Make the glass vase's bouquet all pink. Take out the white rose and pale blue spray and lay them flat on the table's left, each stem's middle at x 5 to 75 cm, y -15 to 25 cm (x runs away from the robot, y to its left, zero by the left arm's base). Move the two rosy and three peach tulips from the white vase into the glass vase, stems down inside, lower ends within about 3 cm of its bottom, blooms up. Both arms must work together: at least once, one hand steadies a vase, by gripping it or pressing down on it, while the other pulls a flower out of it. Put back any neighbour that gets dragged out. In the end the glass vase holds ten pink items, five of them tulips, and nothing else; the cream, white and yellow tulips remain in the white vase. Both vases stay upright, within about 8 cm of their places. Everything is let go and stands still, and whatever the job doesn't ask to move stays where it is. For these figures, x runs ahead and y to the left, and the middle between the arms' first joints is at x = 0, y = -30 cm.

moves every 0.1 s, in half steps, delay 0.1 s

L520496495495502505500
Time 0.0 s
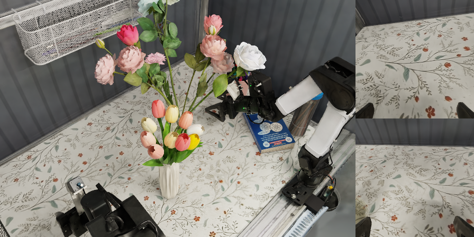C546 R529700459418537543550514585093 L424710365430541558568516571093

L541494488489504509500
L583480486484514519500
L612460486484520529500
L631442491490528537500
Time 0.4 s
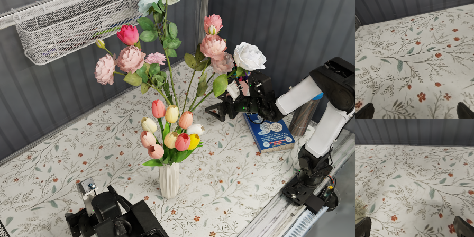C546 R529700459418537543550514585093 L431711363431543559571520568093

L637434493495530542500
L639436493498532543483
L639436493500532544483
L637432499507530541478
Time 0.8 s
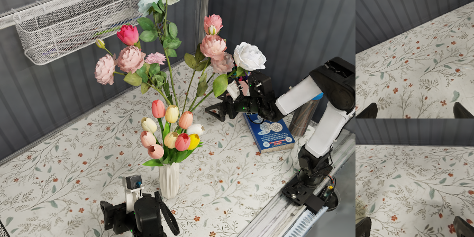C546 R529700459418537543550514585093 L461700365442530576580537547081

L634428502512528539486
L631424514516524533479
L628418523520520526486
L621406544524510519480
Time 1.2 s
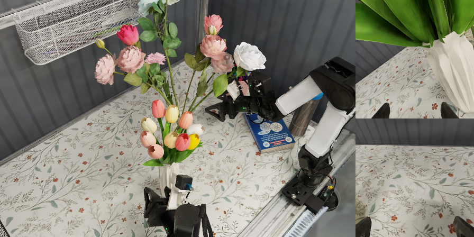C546 R529700459418537543550514585093 L485692367457518589582549530057

L620396562530504512486
L607390578534496505484
L599390586537490500490
L586390601539486494495
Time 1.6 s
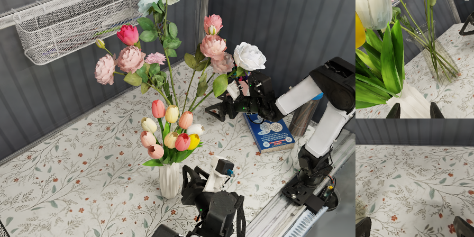C546 R529700459418537543550514585093 L510679378466503594579555526030

L581394610541486493500
L556406619537486494500
L534420624530486496500
L506440597521488498500
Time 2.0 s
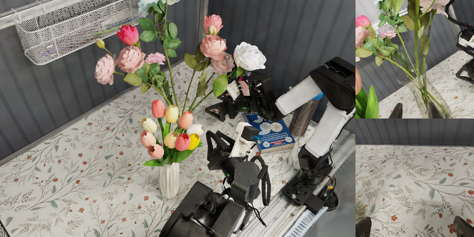C546 R529700459418537543550514585093 L523667396462489592579547539028

L482458574515488498500
L483480537506494500500
L497490520
L506494510
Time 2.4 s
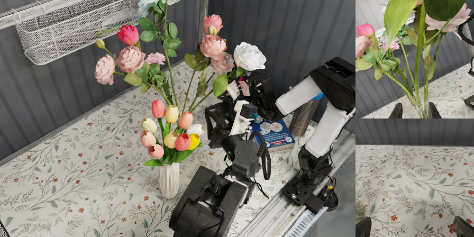C546 R529700459418537543550514585093 L522660409454481587577541549028

L506496508
L506496508
L508496508
L506496508
L505500505
L503504503
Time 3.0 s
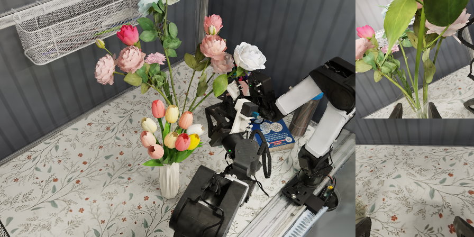C546 R529700459418537543550514585093 L523659410455481587577540549028

L501504502
hold
hold
hold
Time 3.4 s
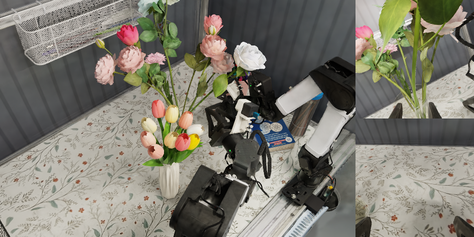C546 R529700459418537543550514585093 L523660410455481587577542548028

hold
L493500517499502502500
L486502536498504501500
L475500551
L470498556
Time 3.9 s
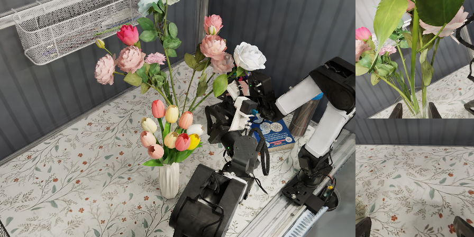C546 R529700459418537543550514585093 L522659413456481588577543548028

L475496551
L481496545
L489496530501502496500
L493496519
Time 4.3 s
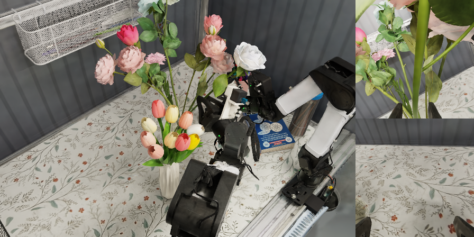C546 R529700459418537543550514585093 L517657421456481588576543548028

L495500509501500496493
L497500503501500496493
L498500501501498496474
L500500500501498496478
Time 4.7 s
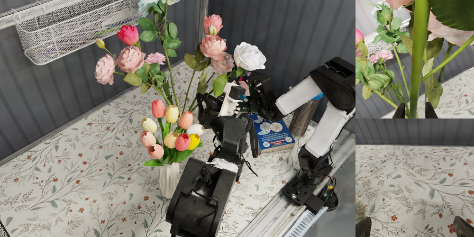C546 R529700459418537543550514585093 L516657423456481588576543548022

L500494500503498497493
L502494499503500497500
L501494498
L501494496
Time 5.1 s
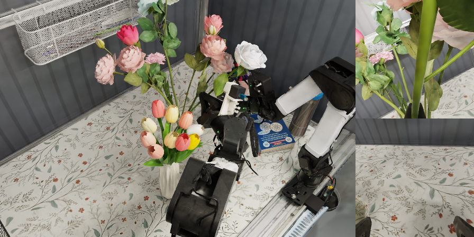C546 R529700459418537543550514585093 L517656423456481588577543548002

L501494496
L501494496
L501494498
L501494498
L501494498
L499494498
L499494498
L499494498
L499494498
L496496499
L498496499
L499496498
L501496498
L499496498
L499496498
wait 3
L501490498496496499499
L501482496492492498499
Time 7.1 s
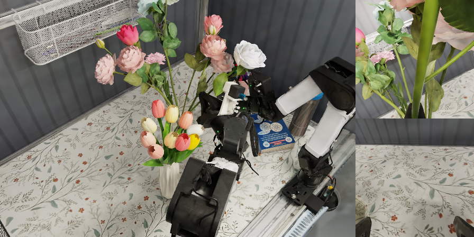C546 R529700459418537543550514585093 L516656423455481587577541549001

L504458493491492495499
L511438489493492496499
L513416483495494495499
L514408481495494495499
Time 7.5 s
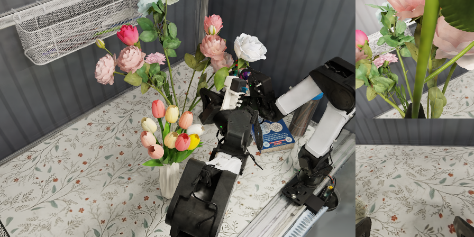C546 R529700459418537543550514585093 L517653423452484586576541550001

L509410482495494496499
L511414482492494498499
L511416484492494500499
L511416484491496502499
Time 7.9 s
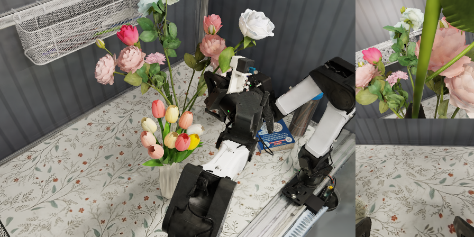C546 R529700459418537543550514585093 L519634421448483584576535554001

L511412482493498504499
L511408482495500505499
L511404482495502505499
L509404482496502507499
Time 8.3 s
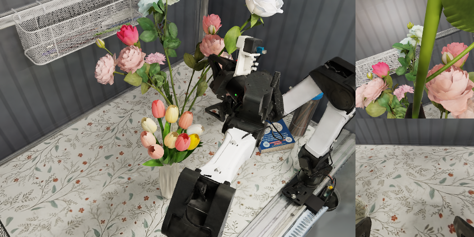C546 R529700459418537543550514585093 L521620420447483583577533555001

L509404482495502509499
L510404480494502513499
L512400478496504513499
L514402479496504513499
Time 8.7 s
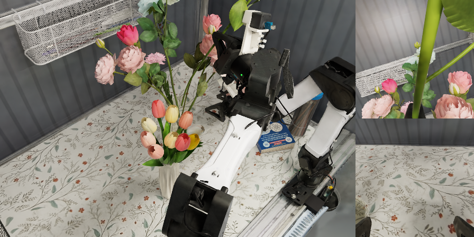C546 R529700459418537543550514585093 L521602418448479583577529556001

L513420485497504512499
L513442491497504510499
L520490510490504512499
L528524526484504514499
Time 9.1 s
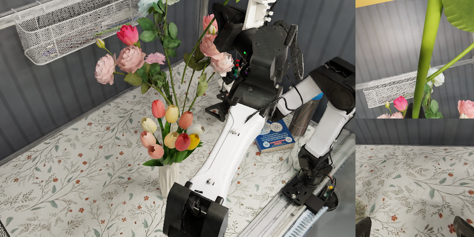C546 R529700459418537543550514585093 L519583411447473581578522558001

L532542534481504516499
L531540531483504516499
L527530524486504515499
L524526519488504513499
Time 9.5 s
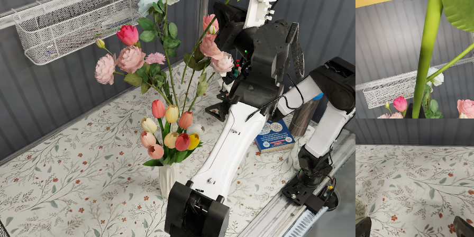C546 R529700459418537543550514585093 L520583412448474581578524558001

L522524519489502511499
L516522517492502508499
L509516511495500505499
L503506503
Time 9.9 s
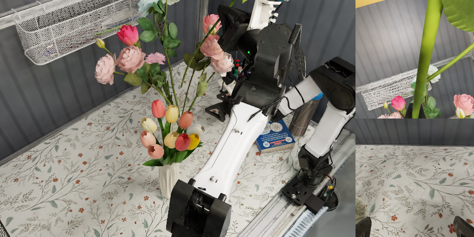C546 R529700459418537543550514585093 L522585414450475583578529556001

hold
L497498497
L497498497
L497496497
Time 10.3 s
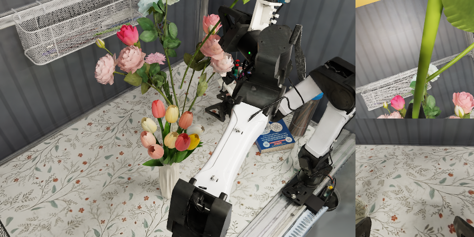C546 R529700459418537543550514585093 L523586415450476583577532555001

L495494496
L495494496
L497494497
L497494497
L497496497
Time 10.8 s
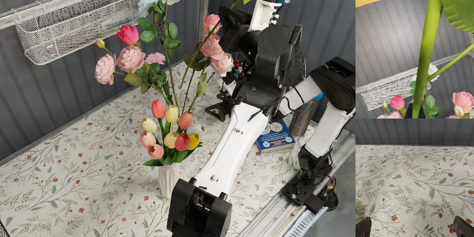C546 R529700459418537543550514585093 L523587415450476583577532555001

L497496497
L497496497
L497498497
L497498497
L497498497
L497498497
L484508504490504507499
L473516509481506516499
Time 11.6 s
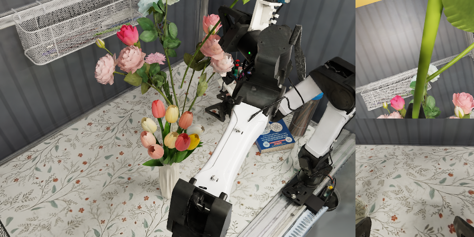C546 R529700459418537543550514585093 L523586415450475583577531555001

L443528509471512521499
L414528503467514522499
L384538491463518513499
L376548482462520502499
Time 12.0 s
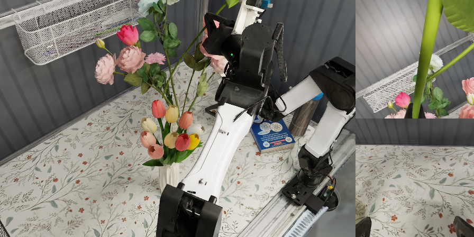C546 R529700459418537543550514585093 L513592417454483587574547548001

L380574475458522486499
L389598473456522473499
L403620469455518460499
L411632463455514452499
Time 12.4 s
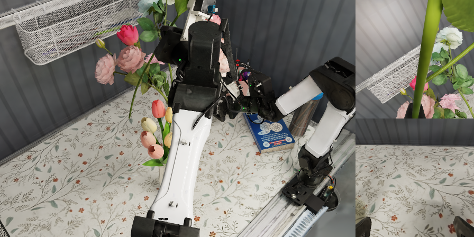C546 R529700459418537543550514585093 L491598413457498590577551538001

L417634454457510445499
L419630446461504439499
L422626439466498435499
L427626436469492431499
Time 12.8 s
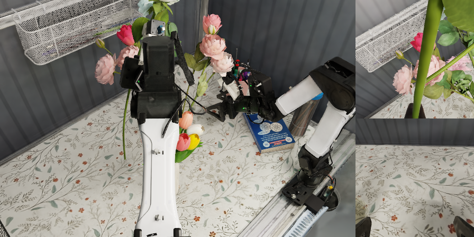C546 R529700459418537543550514585093 L471619406461531587589536528001

L431628435472486430499
L435626436472482428499
L441628436472476428499
L445630437472472430499
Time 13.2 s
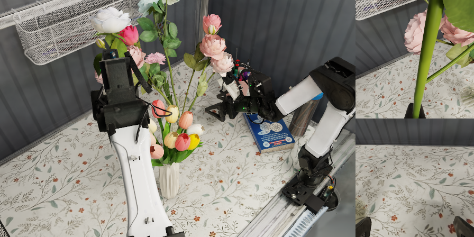C546 R529700459418537543550514585093 L455638396466556576593511534001

L452642441467472433499
L455656446460472435499
L462668450452476441499
L470670450449480446499
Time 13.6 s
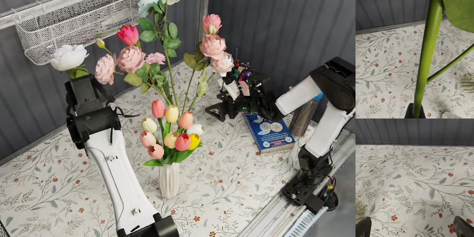C546 R529700459418537543550514585093 L444657387474575561586490549001

L480670453444484453499
L484666452441488459499
L487662457441492465499
L484652460442494471499
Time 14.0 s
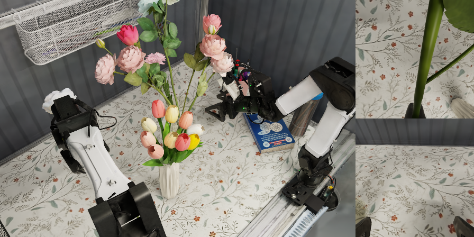C546 R529700459418537543550514585093 L439681382487591538579486559001

L481634470449496482499
L480622476456498488499
L482606476462498494499
L482596476466500495499
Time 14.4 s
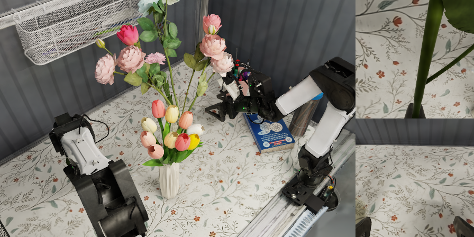C546 R529700459418537543550514585093 L437705380499599513576492564001

L484580477472500496499
L484570481476500497499
L489556480480500497499
L492546483483500495499
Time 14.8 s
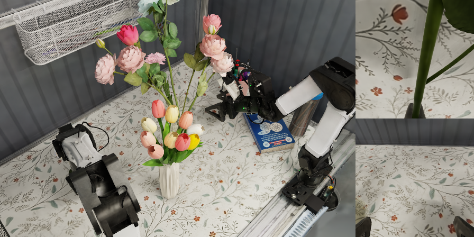C546 R529700459418537543550514585093 L435720379502600500576499565001

L497530482487500496527
L497518482488500497527
L499508481490500497518
L499508481490500497500
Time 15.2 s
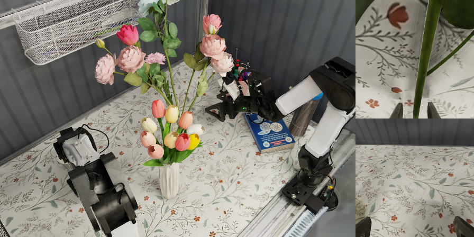C546 R529700459418537543550514585093 L435724379502600497576500565027

L499508481490500497500
L499508481490500497500
L499508481490500497500
L500508484492500498500
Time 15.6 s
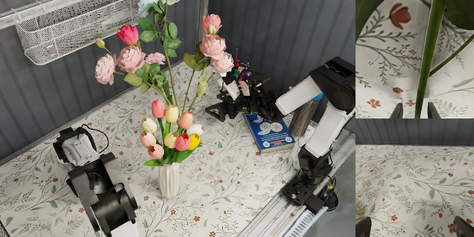C546 R529700459418537543550514585093 L434724378502600496576501564027

L503504488494500498500
L504500495
hold
hold
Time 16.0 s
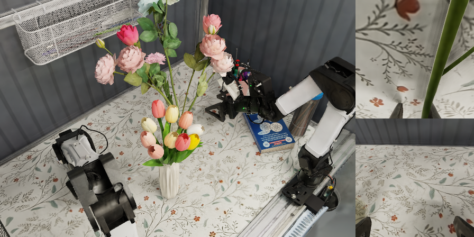C546 R529700459418537543550514585093 L434725376503600493576502565027

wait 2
L507478498
L512454495498502499500
L513408512513502504500
L514366533530502511500
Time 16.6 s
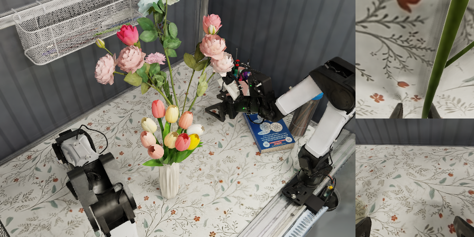C546 R529700459418537543550514585093 L435724375504600491576503564027

L522324554553504519500
L528296572572508524500
L541292576582510525500
L549304572585510524500
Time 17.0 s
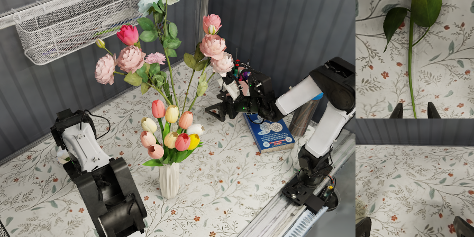C546 R529700459418537543550514585093 L437700381494599513578496562027

L557320572583512521500
L560324575584514519500
L562320575581516521500
L564314574581516523500
